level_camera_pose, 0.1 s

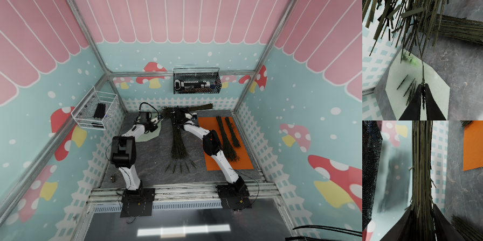R 68 699 711, 49 17 86, 10 96 -25, 37. L -204 776 610, 24 73 64, 60 41 -69, 6. Camera 884, 1 76 65, 100 -2 0
R517675428549517586510596475037 L449694403524573564560541431006

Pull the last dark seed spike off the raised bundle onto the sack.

R516675428548517586510596475000 L445696401521575563560541431000
